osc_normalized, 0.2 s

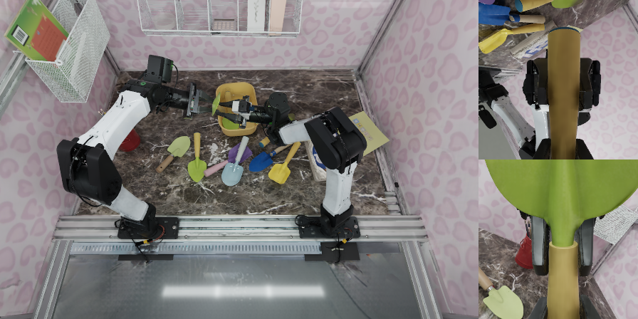R 336 57 222, 9 99 10, 87 -13 48, 25. L 316 68 262, 8 -91 -41, 86 -14 48, 18. Camera -185 -8 877, 46 0 -89, 0 -100 -1

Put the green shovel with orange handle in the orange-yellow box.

[0.000, 0.000, 0.000, 0.000, 0.000, 0.000, 0.02, 0.000, 0.000, 0.000, 0.000, 0.000, 0.000, 1.00]
